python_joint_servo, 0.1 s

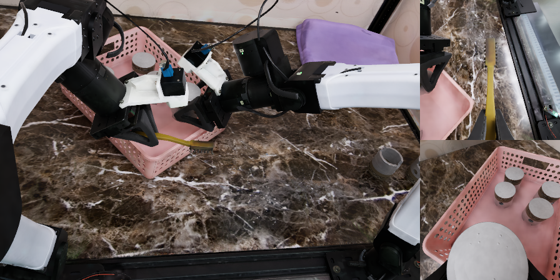R joints 46 96 60 -5 -13 -10, 295 56 134, 35 70 -63, 89 -46 -2, 55. L joints -16 70 63 -77 43 80, 162 137 199, -12 -67 -73, -99 17 1, 10. Camera -251 195 703, 61 -23 -76, -13 -97 19
right.servo_j([0.800, 1.677, 1.055, -0.079, -0.234, -0.176])
right.gripper.move(0.055)
left.servo_j([-0.288, 1.223, 1.101, -1.337, 0.743, 1.400])
left.gripper.move(0.010)

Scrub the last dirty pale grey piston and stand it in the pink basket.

right.servo_j([0.875, 1.958, 1.268, -0.028, 0.128, 0.111])
right.gripper.move(0.014)
left.servo_j([-0.416, 1.235, 1.109, -1.331, 0.734, 1.393])
left.gripper.move(0.000)
